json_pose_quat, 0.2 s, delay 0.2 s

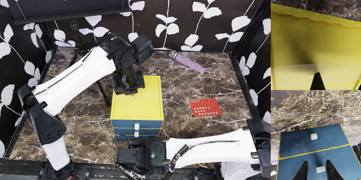R 103 17 109, 59 18 -79, -3 98 20, 33. L 247 47 237, 13 -14 -98, 17 -97 17, 0. Camera -123 23 777, 58 2 -82, 4 -100 1
{"right": {"position": [0.103, 0.017, 0.109], "rotation": [0.311, 0.015, 0.945, 0.100], "gripper": 0.033}, "left": {"position": [0.247, 0.047, 0.237], "rotation": [0.078, 0.991, 0.091, 0.059], "gripper": 0.000}}

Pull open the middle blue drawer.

{"right": {"position": [0.125, 0.024, 0.113], "rotation": [0.304, 0.020, 0.945, 0.122], "gripper": 0.034}, "left": {"position": [0.237, 0.058, 0.211], "rotation": [0.047, 0.994, 0.090, 0.034]}}
